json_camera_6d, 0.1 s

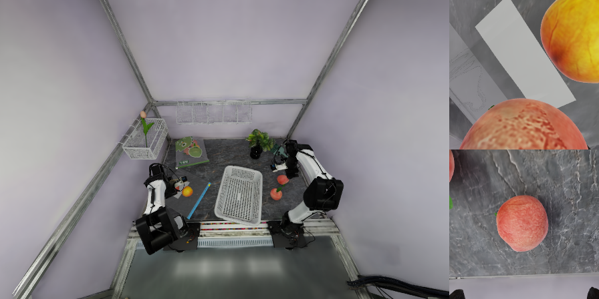R 415 147 832, 16 61 77, -1 -78 62, 90. L -339 256 815, -5 43 90, 44 82 -36, 66. Camera 884, 0 -64 -77
{"right": {"position": [0.415, 0.147, 0.832], "rotation": [-0.987, 0.104, 0.122, -0.006, -0.782, 0.623], "gripper": 0.090}, "left": {"position": [-0.339, 0.256, 0.815], "rotation": [0.894, -0.385, 0.228, 0.445, 0.819, -0.364], "gripper": 0.066}}

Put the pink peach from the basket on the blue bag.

{"right": {"position": [0.415, 0.147, 0.832], "rotation": [-0.987, 0.104, 0.121, -0.006, -0.782, 0.623], "gripper": 0.091}, "left": {"position": [-0.347, 0.257, 0.836], "rotation": [0.903, -0.378, 0.202, 0.427, 0.839, -0.337], "gripper": 0.052}}
